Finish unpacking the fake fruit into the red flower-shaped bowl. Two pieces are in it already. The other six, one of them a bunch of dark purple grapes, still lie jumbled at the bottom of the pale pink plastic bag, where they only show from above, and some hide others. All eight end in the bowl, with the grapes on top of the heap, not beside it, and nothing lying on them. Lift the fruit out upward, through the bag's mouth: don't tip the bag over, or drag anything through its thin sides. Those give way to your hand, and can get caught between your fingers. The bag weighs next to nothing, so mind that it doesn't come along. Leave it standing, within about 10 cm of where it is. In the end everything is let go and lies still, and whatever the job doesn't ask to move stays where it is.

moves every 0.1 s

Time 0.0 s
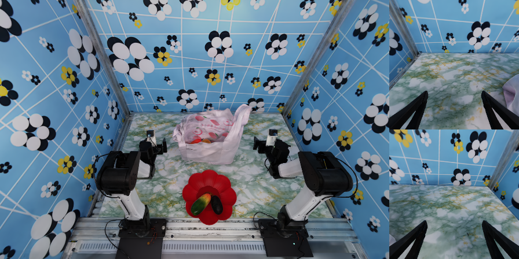C549 R599682393502524597600498499092 L446685391500528596600499500093

L498481487496502501500
L496461473493505502500
L499441462491508503500
L501439458488509504500
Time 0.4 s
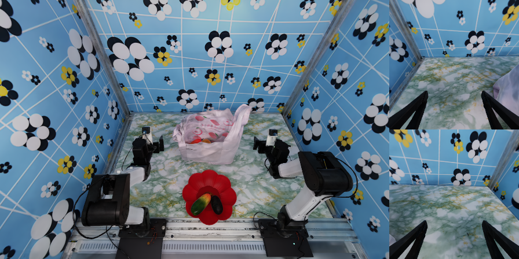C549 R599682393502524597600498499092 L445668384503527596600500497093

L510456457480511505500
L515467456475511505500
L521471454473512506500
L525469452472512507500
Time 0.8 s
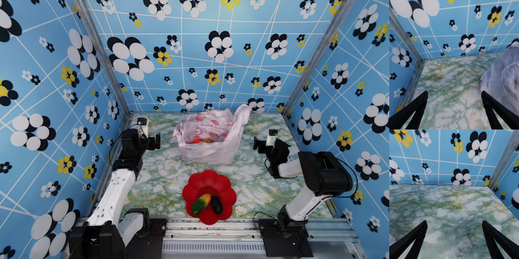C549 R599682393502524597600498499092 L448649374510540591599504488093

L532468453473513507500
L536468454474513507500
L539473457475512508500
L540478462475510509500
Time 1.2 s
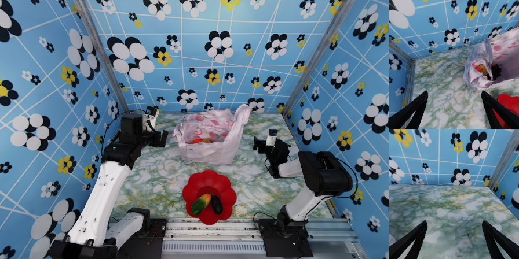C549 R599682393502524597600498499092 L463633364522557579595506469093

L537487471477508509500
L532492477479505508500
L526495482482503507500
L527496488485502506500
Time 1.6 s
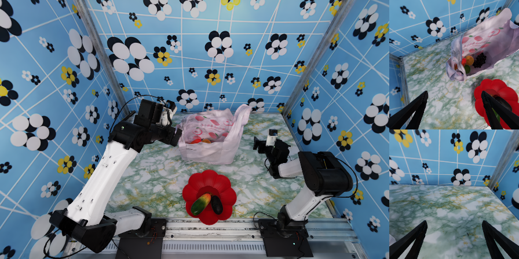C549 R599682393502524597600498499092 L478628359526572564590506457093

L530496493487502504500
L531496497488502503500
L532500502489502503500
L532502506490503502500
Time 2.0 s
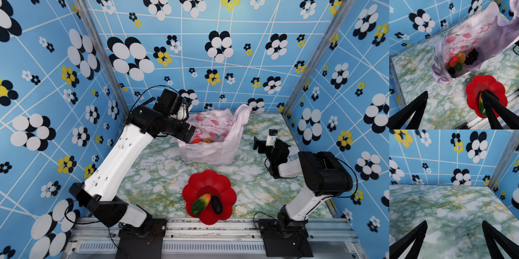C549 R599682393502524597600498499092 L490628360527580553587503450093

L531504507491503502500
L531507510492503501500
L532509511493503500500
L530509511493503500500
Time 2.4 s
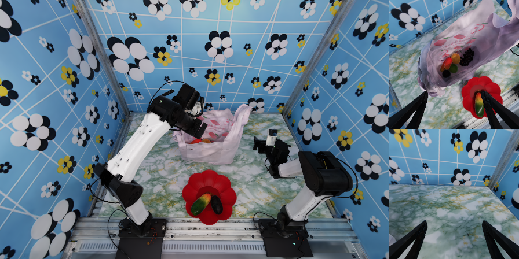C549 R599682393502524597600498499092 L501631365527585545585502447093

L522505507495502500500
L518504506496502499500
L514503504497501499500
L514503505497501498500
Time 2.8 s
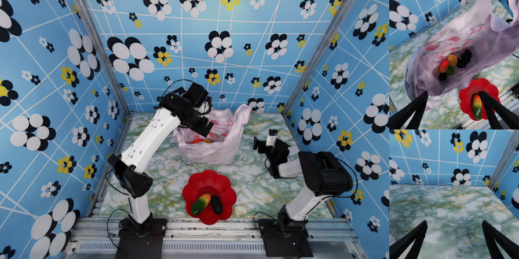C549 R599682393502524597600498499092 L507634369527587541583500445093

L514503505497501499500
L512503504497501499500
L510501503
L508501501
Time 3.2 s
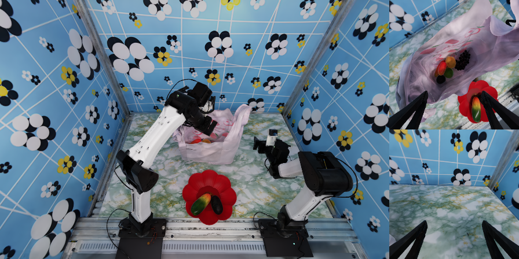C549 R599682393502524597600498499092 L511636371528588539583499444093

L507500501498501499500
L508500502
L508500502
L505501500
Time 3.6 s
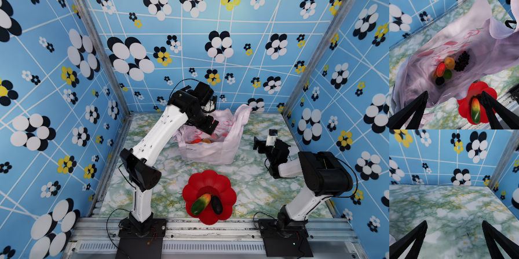C549 R599682393502524597600498499092 L512637373528588538583498444093

L504499498
L503497497
L503497497
L502497498
L502497498
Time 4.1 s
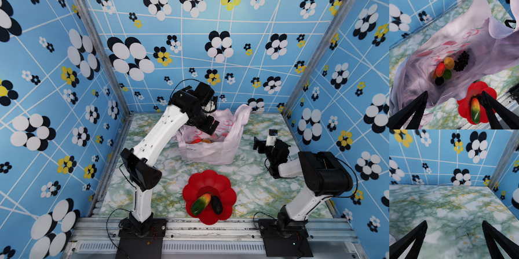C549 R599682393502524597600498499092 L513637373528588538582498443093

L501498498
hold
hold
hold
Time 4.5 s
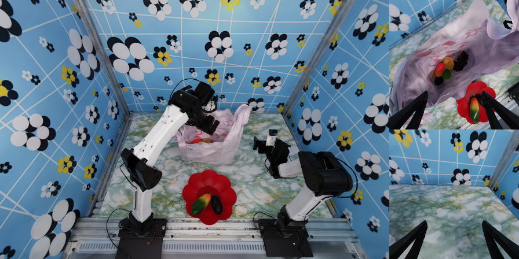C549 R599682393502524597600498499092 L513637372529588537582497443093

hold
hold
L497514505498504504479
L494528510496507508479
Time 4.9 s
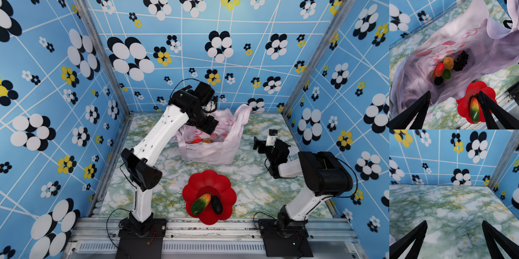C549 R599682393502524597600498499092 L513638372529588537582497442078

L494532511495508509488
L490541513495510513500
L487544513496511515500
L487536510497510513500
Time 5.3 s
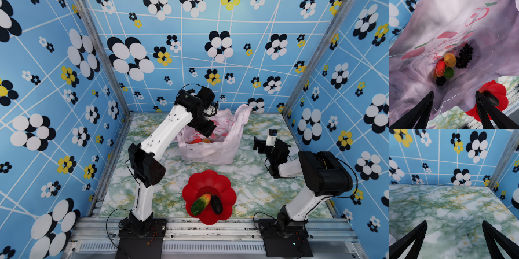C549 R599682393502524597600498499092 L512649375522593529576502435073

L486536512499510512500
L485538514500510511500
L485536515500509510500
L484536517501507508500
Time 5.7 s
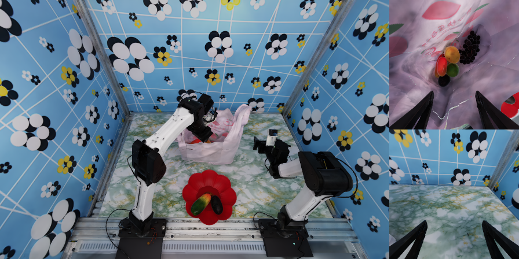C549 R599682393502524597600498499092 L508660376515596523570506429073

L486533519503505506500
L485534517502504505500
L489522514503503503500
L491516515504501501500
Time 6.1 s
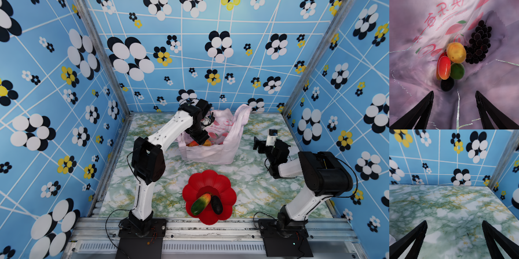C549 R599682393502524597600498499092 L505670379512597521568508427073

L492515513504500500500
L490516512503499499500
L490513510503499499500
L492508510504499499500
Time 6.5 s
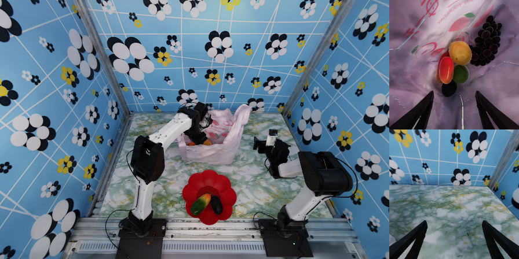C549 R599682393502524597600498499092 L503676381511597522569508428073

L493504509504500499500
L494502508504500499500
L492502507503500498500
L492504506503499498500
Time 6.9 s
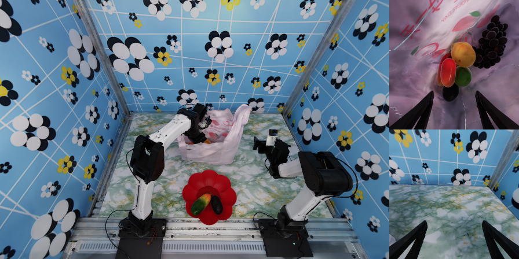C549 R599682393502524597600498499092 L502679383512597523570508429073

L493501504
L496497503503500499500
L497493503503501499500
L497492503503501499500
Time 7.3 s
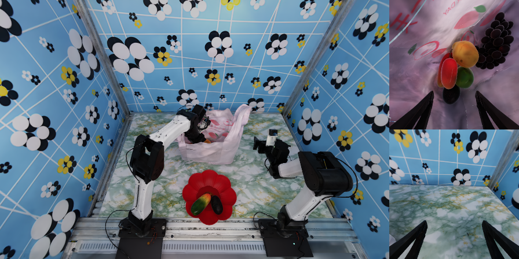C549 R599682393502524597600498499092 L502680383512597523570508429073

L497492502
L496492502
L496493502
L497494501
L498495500
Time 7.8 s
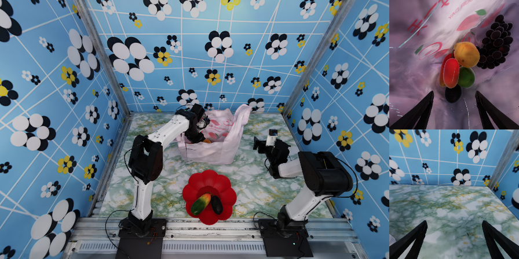C549 R599682393502524597600498499092 L501679384513596525570509429073

hold
hold
hold
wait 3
L501514507501500501494
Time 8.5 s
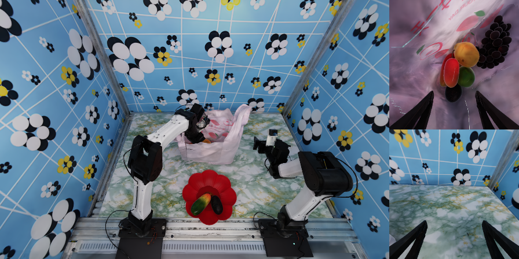C549 R599682393502524597600498499092 L501678384513596525569510429071

L501526513503501502494
L501527513503501502500
L502530514502500502500
L503531515
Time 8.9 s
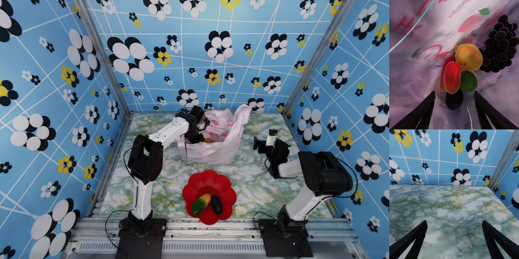C549 R599682393502524597600498499092 L502683386514595528569511428067

L503534515501500503500
L501531510500500503500
L500528508499500503500
L500524508
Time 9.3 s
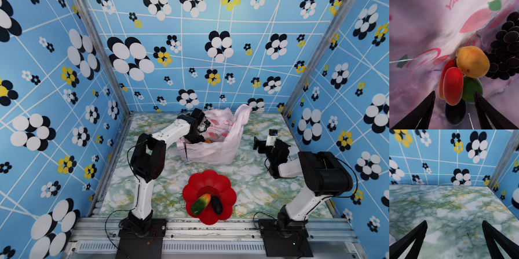C549 R599682393502524597600498499092 L502688388514595529569512428067

L501524508
L500526507498500503500
L500524505498500503500
L500523505498499503500
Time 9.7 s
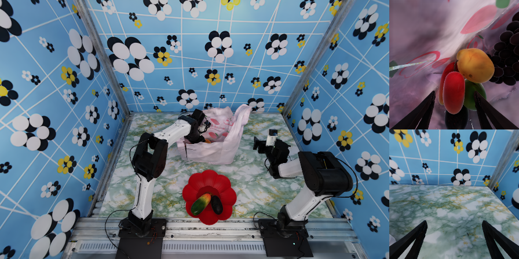C549 R599682393502524597600498499092 L503690390514594530568512428067

L499523505499499503500
L499524504498499503500
L499523503498499503493
L499521502498499503493
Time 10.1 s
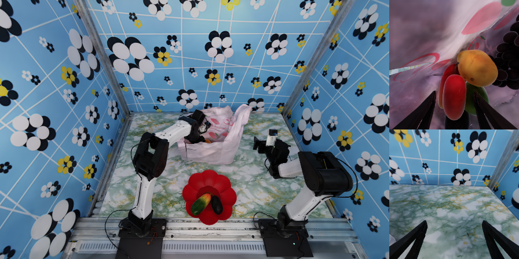C549 R599682393502524597600498499092 L503692391514594530568513428063

L498519502498499503486
L498518501498499503486
L498518501497499503486
L498518500497499503486
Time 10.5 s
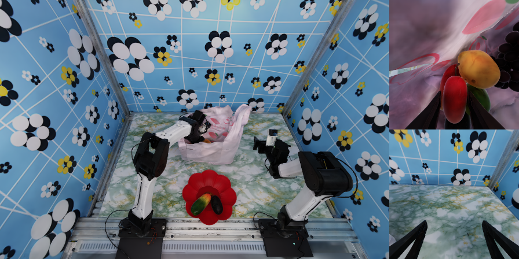C549 R599682393502524597600498499092 L503693391513594530568513428044

L498516500497500503486
L498510499498500502486
L498510499498500502486
L498509499498500502486
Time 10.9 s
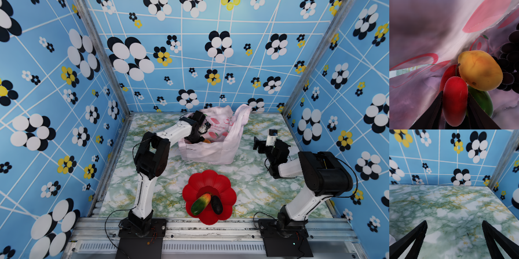C549 R599682393502524597600498499092 L503694392513594530569513428039

L498510499498500502493
L498510498498500502493
L498510498498500502493
L498510498
L498510498
L498510498
L498510498
L498510498
L498510498
L498510498
L498510498
L498510498
L498510498
L498510497
L498510497
L498500496
L497490494
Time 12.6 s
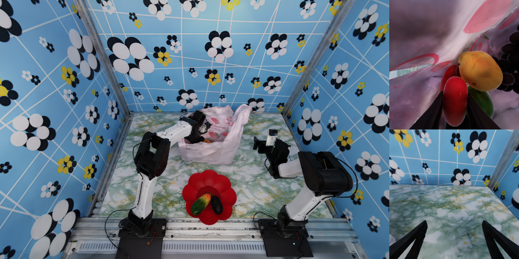C549 R599682393502524597600498499092 L503694392513594530569514429039

L496472490
L495455487
L498437480501502502490
L502424475504504501490
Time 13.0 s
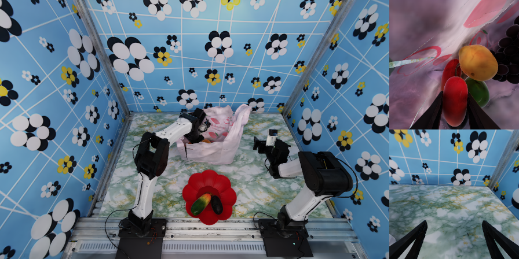C549 R599682393502524597600498499092 L501689389508596526568514428039

L501433478505503500490
L507430471507504499490
L510430466508505499490
L514423468507501495490
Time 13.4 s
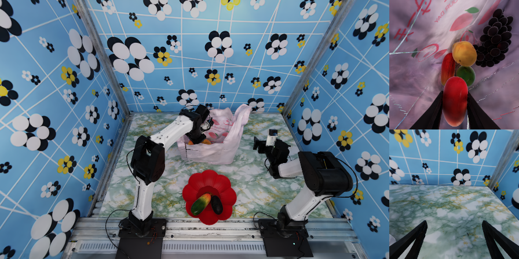C549 R599682393502524597600498499092 L504676381506596527564517425039

L512433478507499493490
L511427486506494488490
L510427485503491484490
L514419484501488480490
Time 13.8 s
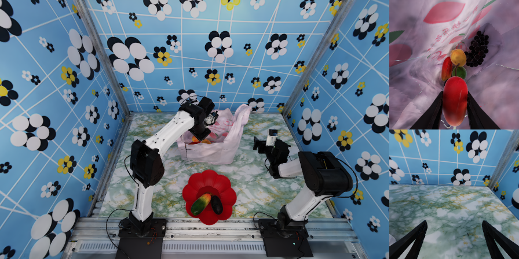C549 R599682393502524597600498499092 L509659379513593533568516429039

L518421475500487477490
L519431465497487477490
L514459465495492485490
L508473472496495490490
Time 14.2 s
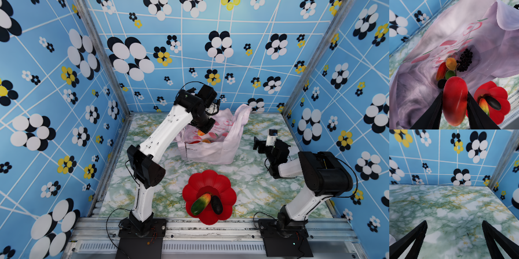C549 R599682393502524597600498499092 L514643375524590536577504437039

L501480482498497493490
L499480488500498494490
L499479490501499494490
L500479490502500494490
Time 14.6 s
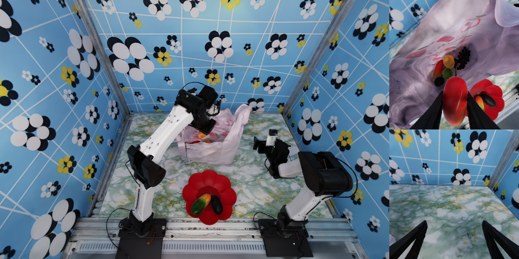C549 R599682393502524597600498499092 L514643373524591533579501438039

L500479492502500495490
L499480494503500495490
L499484496503500497490
L499492497
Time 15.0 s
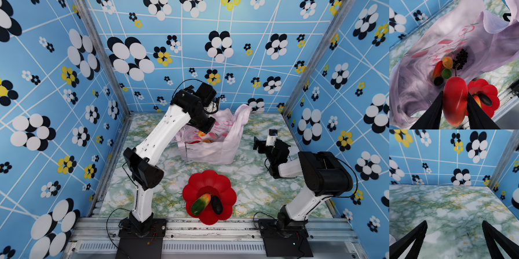C549 R599682393502524597600498499092 L514638371528589535579499439039

hold
L501504501
L501504501
L502504501
L501504501
L501504502
L501504502
L501504502
L501504502
L501504502
L501503501
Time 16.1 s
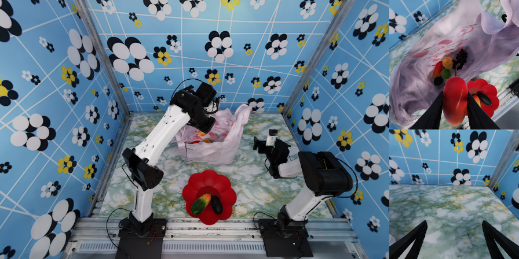C549 R599682393502524597600498499092 L514638371529589535579499439039

hold
hold
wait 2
L500506486498502501490
L499512472495503502490
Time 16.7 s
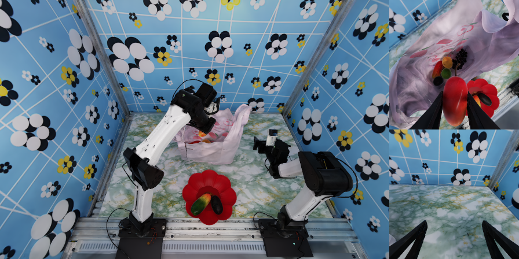C549 R599682393502524597600498499092 L515640369527590533578499438039

L498517463493503502490
L497513460494503502490
L497509462496501501490
L498511465496501501490
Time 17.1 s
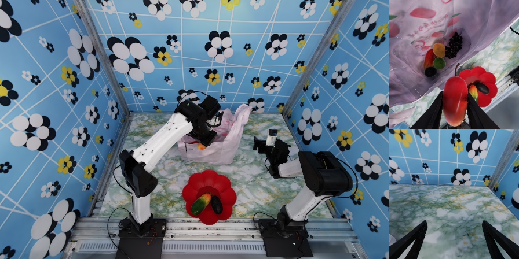C549 R599682393502524597600498499092 L514648357523595523575498434039

L498517467496500502490
L497522469495500502490
L496523470496499502490
L496525473498499502490
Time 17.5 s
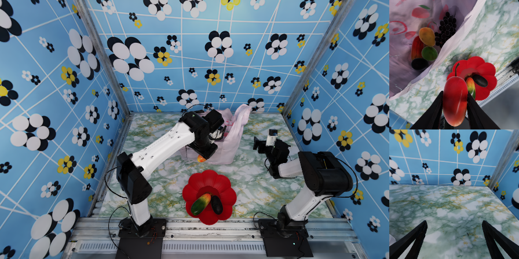C549 R599682393502524597600498499092 L514657346517597515574497432039

L497527475499499501490
L497526479
L497529482502498500490
L498530484503497499490
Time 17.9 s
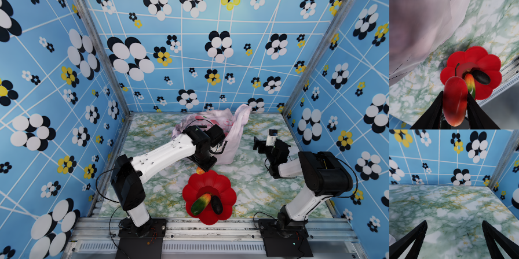C549 R599682393502524597600498499092 L513668337513598511573498431039

L499530486504498499490
L499532487504498498490
L500532489504497497490
L500531490504497497490
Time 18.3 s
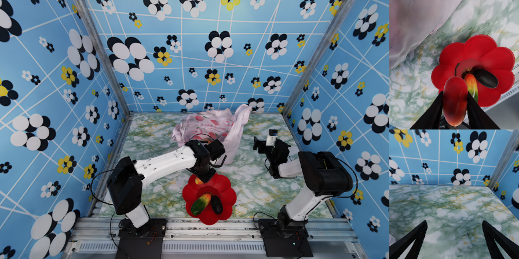C549 R599682393502524597600498499092 L512681331511599511573499431039

L501532492504497497490
L502531494504498496490
L501528496504498496490
L501517500504498496490
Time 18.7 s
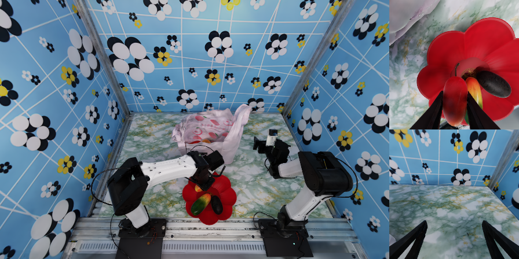C549 R599682393502524597600498499092 L512692328511599511573499431039

L502513502504498497490
L501513502503498497490
L499516499502498499490
L496518498
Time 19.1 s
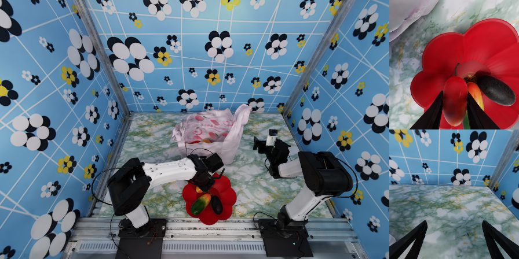C549 R599682393502524597600498499092 L513695328514598513573499432039

L496515498
L496515499
L495515499
L495515499
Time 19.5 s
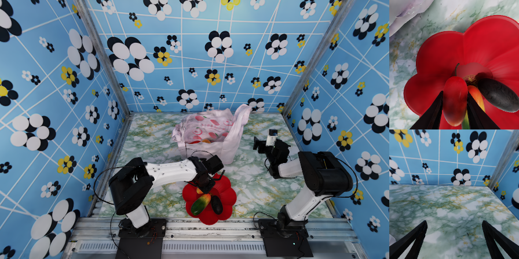C549 R599682393502524597600498499092 L513698328515598514573498432039

L494516498
L494513498
L494510499501499501514
L494507499501499501514
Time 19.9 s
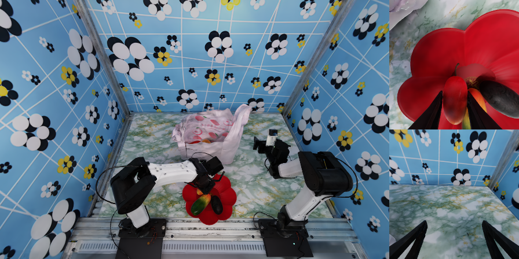C549 R599682393502524597600498499092 L514700328515598514573498432046

L493506499500499502511
L492506498
L492506498
L493506498
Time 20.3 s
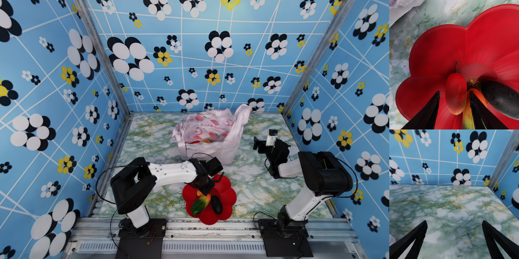C549 R599682393502524597600498499092 L513701327514598514573499432051

L495503499
L498501500
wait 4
L499487499
L497475498
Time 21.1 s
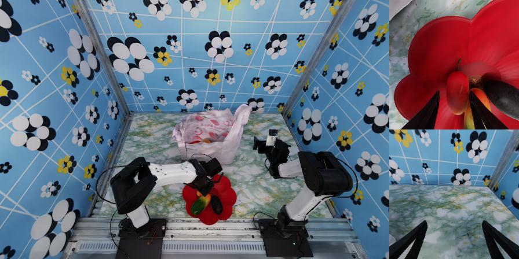C549 R599682393502524597600498499092 L511702327512598513574500432051

L496454500500499498500
L499433504501499496500
L501420510502500494500
L498420512500500495500
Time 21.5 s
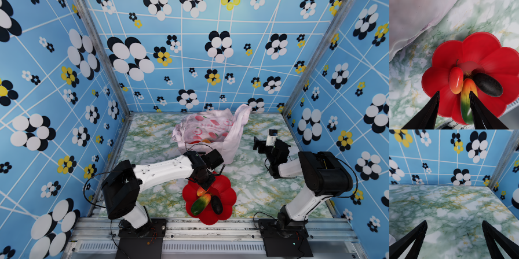C549 R599682393502524597600498499092 L513684330517597517575498433051

L493426515498502497510
L491431516497504499510
L492435522500507499513
L493442527501509500508
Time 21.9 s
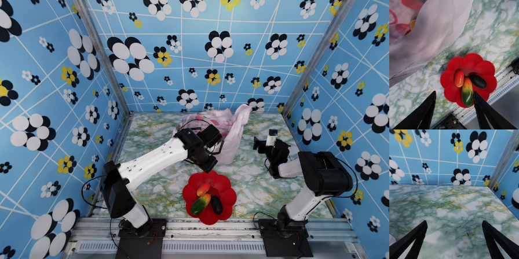C549 R599682393502524597600498499092 L513660340523595521575496434066

L495449532505507500511
L497452535509504499507
L497461535511501496511
L497470536512499495508
